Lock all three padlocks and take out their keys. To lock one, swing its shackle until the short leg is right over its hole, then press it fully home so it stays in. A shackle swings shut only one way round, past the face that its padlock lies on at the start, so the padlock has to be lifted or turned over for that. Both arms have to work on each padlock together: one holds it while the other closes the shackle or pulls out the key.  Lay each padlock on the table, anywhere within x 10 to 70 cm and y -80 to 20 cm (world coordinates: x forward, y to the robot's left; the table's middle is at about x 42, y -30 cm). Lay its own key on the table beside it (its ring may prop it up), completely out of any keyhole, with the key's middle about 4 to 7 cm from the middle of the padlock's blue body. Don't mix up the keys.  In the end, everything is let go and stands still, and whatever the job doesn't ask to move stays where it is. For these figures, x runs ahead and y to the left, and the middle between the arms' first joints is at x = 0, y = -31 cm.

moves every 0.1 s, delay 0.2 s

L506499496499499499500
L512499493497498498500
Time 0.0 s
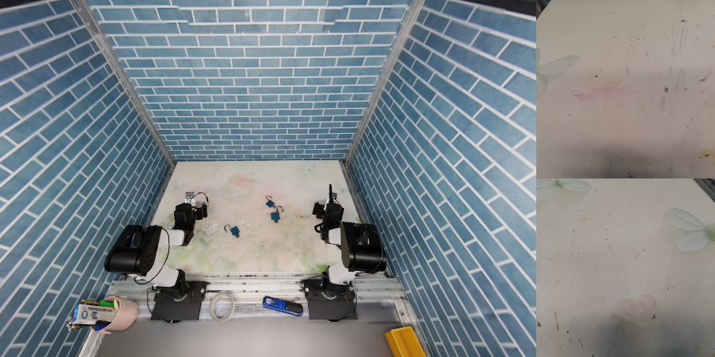C549 R576704384519543588598501478092 L403703384480541589597518513093

L528496482493493495495
L539492473490489493495
L548491466487484490494
L546492462484479490500
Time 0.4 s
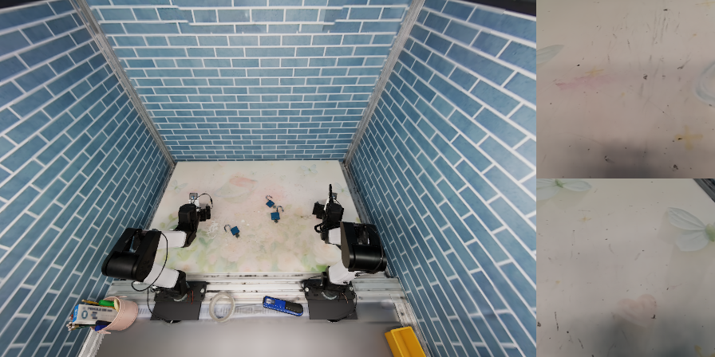C549 R576704384519543588598501478092 L411703380483545587598516511089

L542499455481475490494
L538502450479473492495
L535504447478472494494
L533505446478472495500
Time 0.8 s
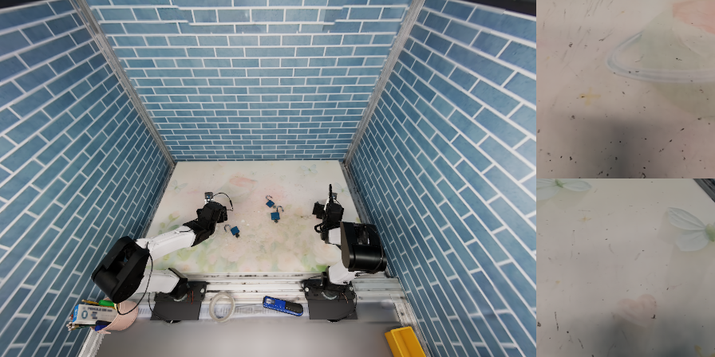C549 R576704384519543588598501478092 L436697372485559580599503516082

L532503445478473496494
L531500445479474497495
L527503451481476497495
L523508455482478498500
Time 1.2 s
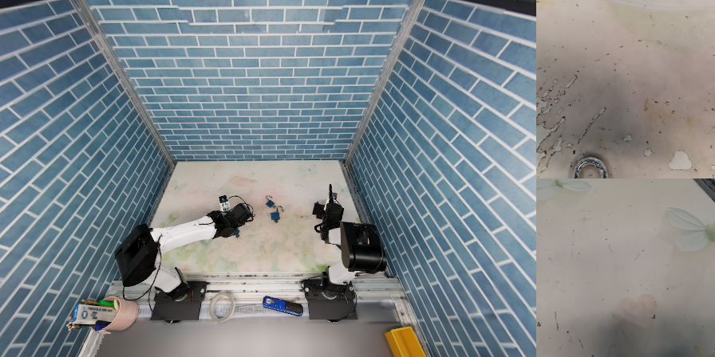C549 R576704384519543588598501478092 L457697359481576563594496533074

L506520469485483501500
L494528482489487503500
L486528491493492504500
L484525496495495505500
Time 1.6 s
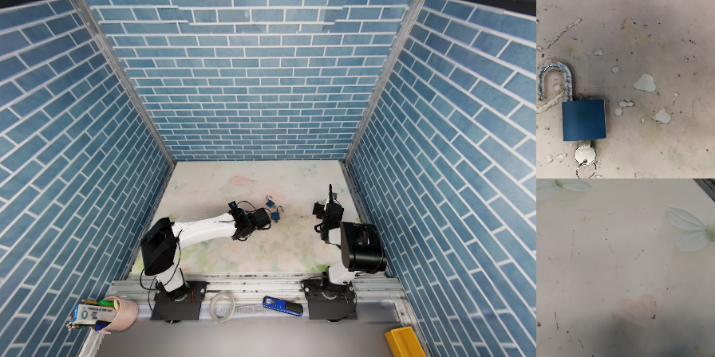C549 R576704384519543588598501478092 L469699350480585548588494547071

L485517498497496505500
L487511499497497505500
L488507498498498505500
L487506497498498505500
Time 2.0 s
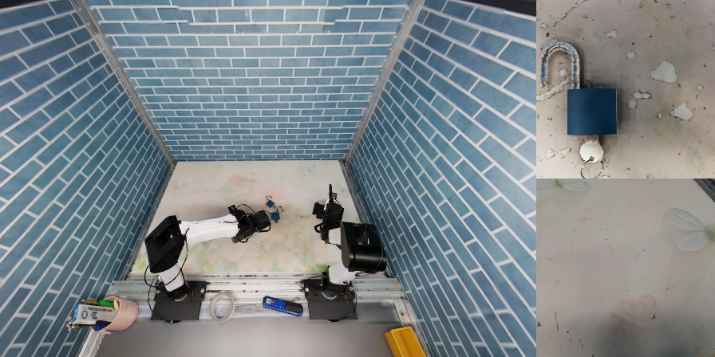C549 R576704384519543588598501478092 L468705349478587544586496551071

L486506496497498506500
L486505496497498506500
L487504496497498506500
L490503496498499505500
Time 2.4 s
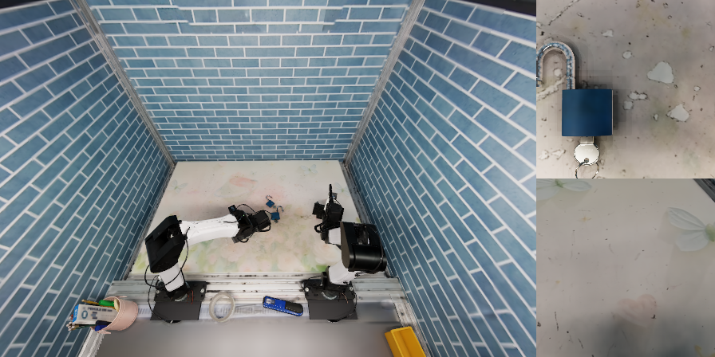C549 R576704384519543588598501478092 L468705349478587544586495552071

L493502497499499504500
L496501498
L498500500
hold
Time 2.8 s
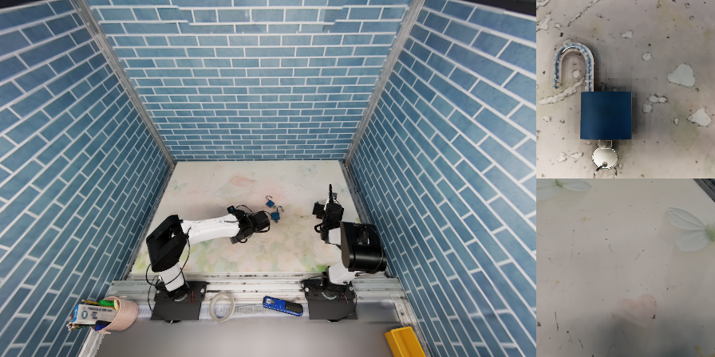C549 R576704384519544588598501478092 L466706348474587542585500553071

L500498501
L501498502
L501498502
L501498502
L501498502
L501499501
hold
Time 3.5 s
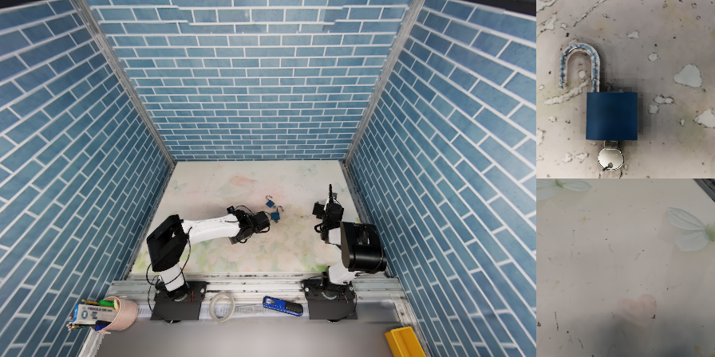C549 R576704384519544588598501478092 L465706348473587541585501553071

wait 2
L494503504
L487507507
L480517512500501499500
L477523517
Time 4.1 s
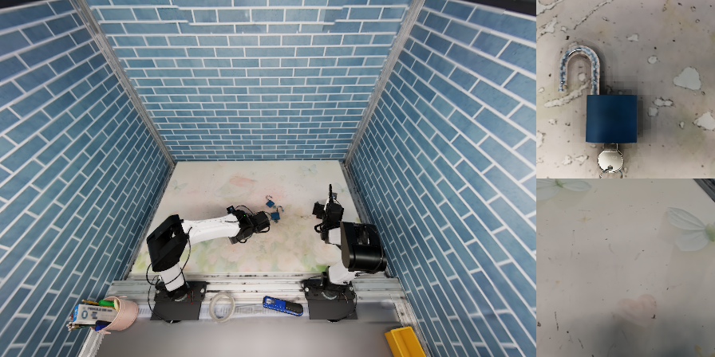C549 R576704384519544588598501478092 L465707348472587542584501554071

L486522518501503497500
L497519518503504496500
L505515514503504495500
L505516510502504497500
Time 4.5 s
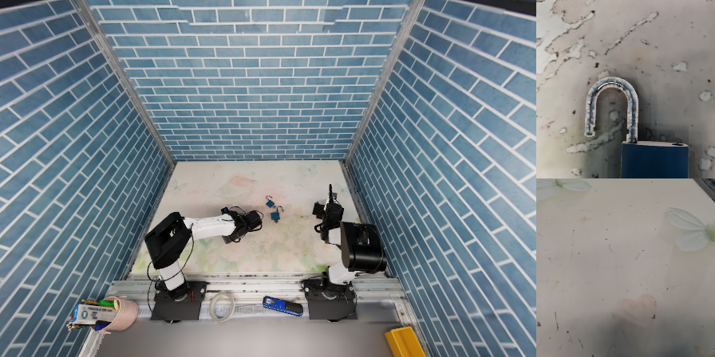C549 R576704384519544588598501478092 L456715351469587539583504555071

L503515506501503498500
L502513504
L502510503
L501508503
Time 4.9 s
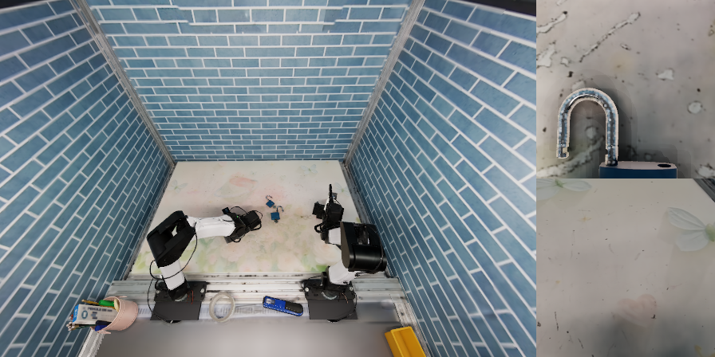C549 R576704384519544588598501478092 L457719354472586542585501553071

L501506503
L500504502
L499503501
L499503501
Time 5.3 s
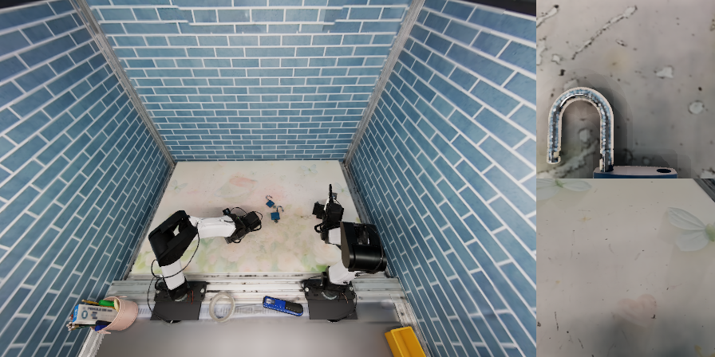C549 R576704384519544588598501478092 L457721354473586542585501553071

L499503501
L499503501
L500502500499501500460
L500502499499500500460
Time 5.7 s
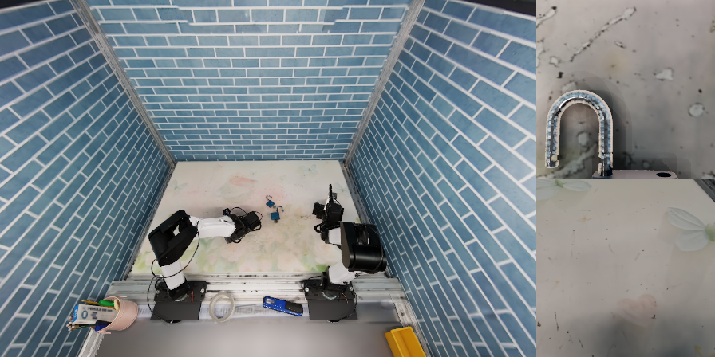C549 R576704384519544588598501478092 L457721354473586543585500553071

L500502499499500499460
L500502498499500500463
L500502498499500500463
L500502498499500500463
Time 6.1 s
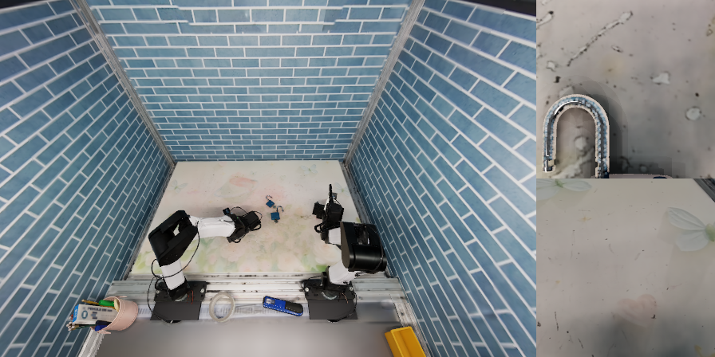C549 R576704384519544588598501478092 L457721355473586543585500552037

L500502498
L500502498
L500502498
L500502498
L500502498
L500502498
L500502498
L500502498
L500496498
L500491498
L500477499
L501463500
R494496500499496501500 L505454504504506502490
R487492500498491501500 L510445512510512504490
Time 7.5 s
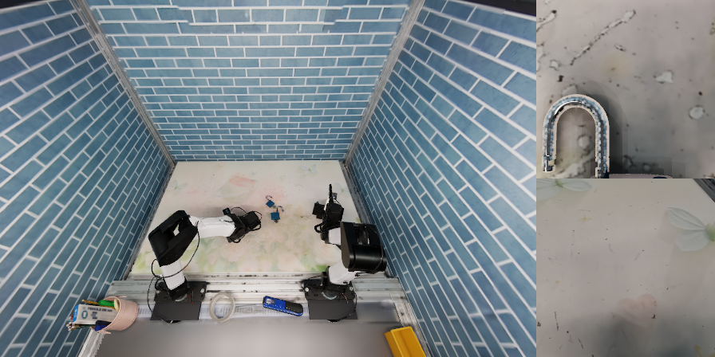C549 R576704384519544588598501478092 L456721354472587541585503552037

R471482500497481503500 L515447519517520508490
R457470502497472505500 L516450524522525513490
R446462504496465506494 L518452528525528515490
R440462503493460507494 L517452530528529516490
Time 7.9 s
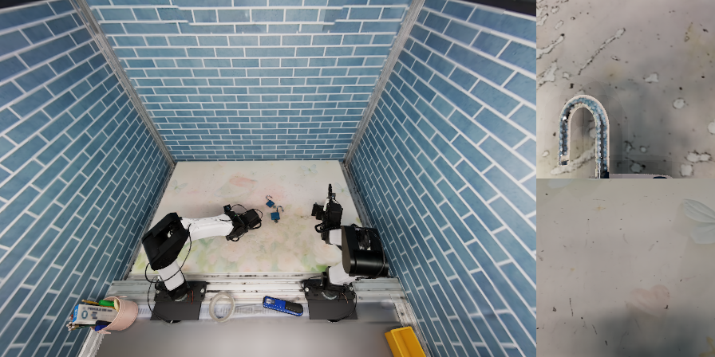C549 R572703383511547588599503487092 L457713354473584546591506542037

R436468498490458507494 L517450531529530516490
R432473492488456507500 L519447532531530515490
R430474488488455507500 L523444534532530514490
R430472486488455508500 L526441534532530513490
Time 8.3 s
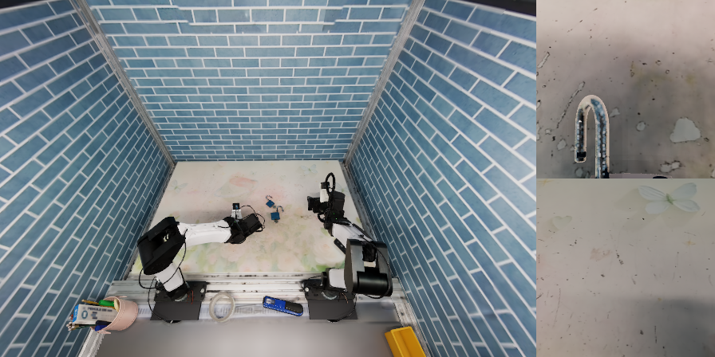C549 R558689388478549585598508520085 L460709358477572565597518514037

R432472485488455508495 L528439534533530512490
R433474483487455508495 L529436533533530511490
R434473480487455509495 L529433533534530509490
R435471478487455509500 L529429534534529508490
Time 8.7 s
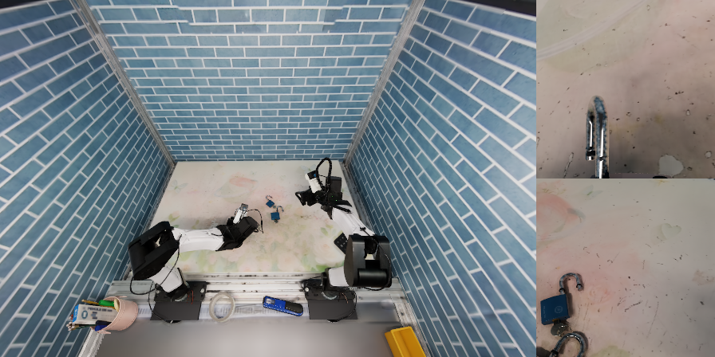C549 R540678389445553565581516557081 L463705363492557582592536484037

R436470476487455510500 L532427532533530506490
R438469474486456510500 L534425530533532505490
R441474471486460509495 L535425527533533504490
R445479469486464509495 L534427525533534505490
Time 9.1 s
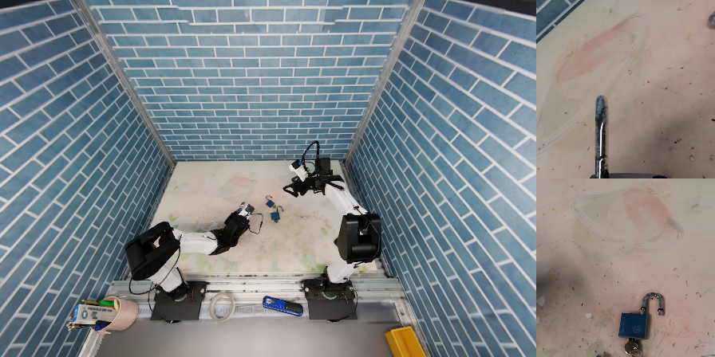C549 R521669391422553532550524583078 L466699370510541590576555466037

R451492467487474508500 L534429521532534505490
R456501469488483506500 L533432519531534505490
R467505473490490505500 L530436513528529502490
R475504481492495505500 L527438510525524499490
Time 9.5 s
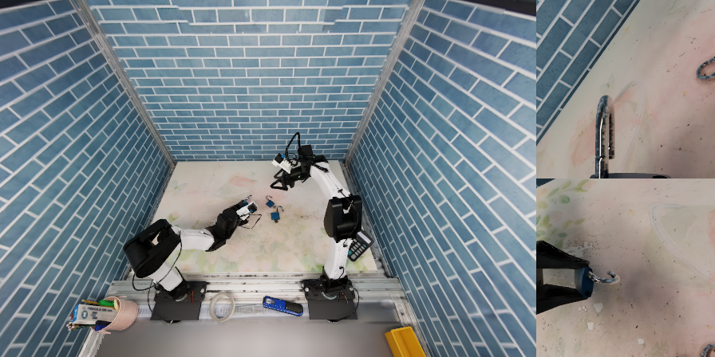C549 R503665389414551502520530593073 L471692377534530589555571456037

R486504488492498504500 L525440507522517495490
R493501491492499504500 L521441507520511492490
R495496492494499504500 L517442508518506489490
R496496491494498504500 L513442509517503488490
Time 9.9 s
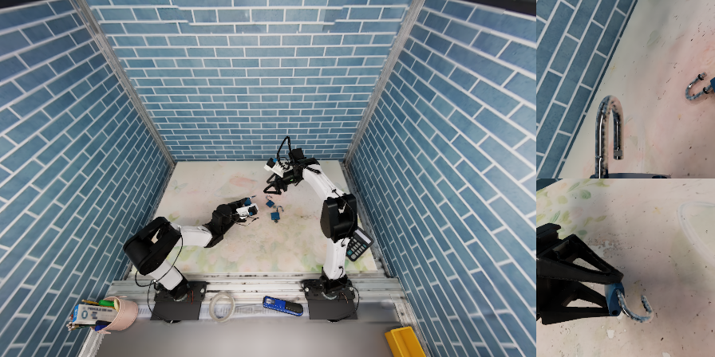C549 R497667385414551496515533593073 L474690379550527582538579451037

R496496491494498504500 L511442510516502487490
R496496490494498504500 L511442510516501487490
R497497490494498503500 L509446509515501488490
R497499492495498502500 L505456506512500490490
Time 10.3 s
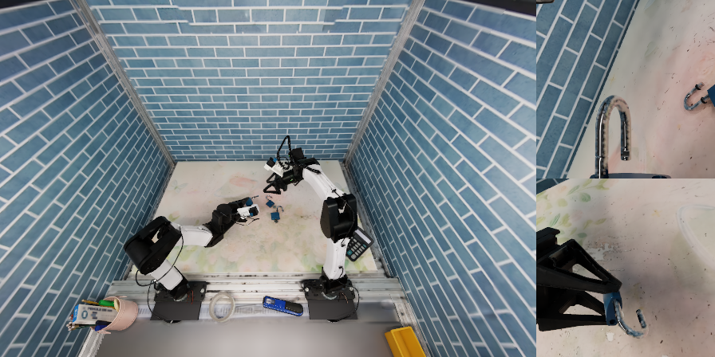C549 R496667386413550496515534593073 L476688379553525581536580452037

R498500494496499501500 L502469502509500493490
R499501497 L500478500506500495490
L500486500504500496490
L500493500
